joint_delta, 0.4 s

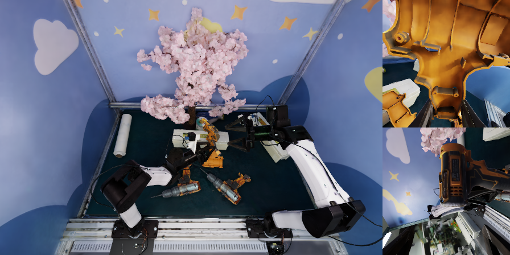R joints 11 78 84 -49 -68 53, 269 -98 360, 10 96 -27, -12 -26 -96, 93. L joints -40 97 38 68 20 -28, 307 -39 228, 47 -87 12, -82 -39 42, 39. Camera -124 64 882, 64 -1 -77, 0 -100 1

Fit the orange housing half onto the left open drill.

R501500500500501500501 L504501504535539514489
